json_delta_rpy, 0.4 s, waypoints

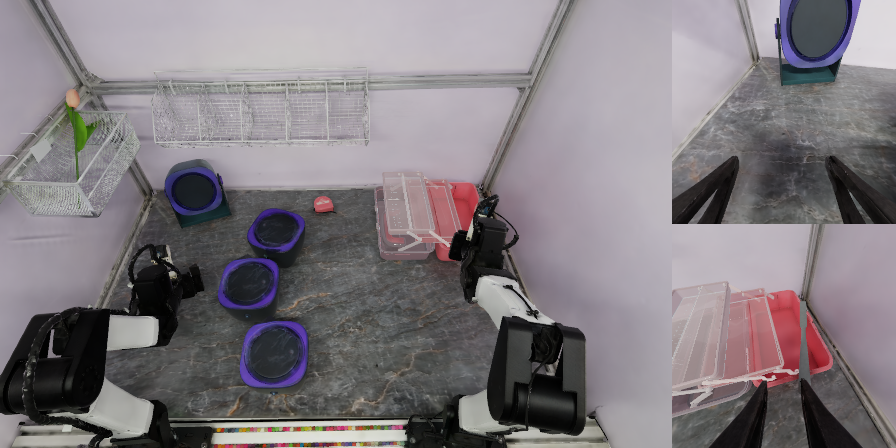R 417 -398 153, 83 -22 -50, -27 -96 -2, 30. L 380 358 72, 86 24 -45, 25 -97 -3, 87. Camera -121 -59 855, 64 -1 -77, -2 -100 -1

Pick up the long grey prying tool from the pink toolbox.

{"right": {"position": {"x": 34.7, "y": -45.6, "z": -17.0}, "rotation": {"roll": 14.4, "pitch": 23.1, "yaw": -1.7}}}
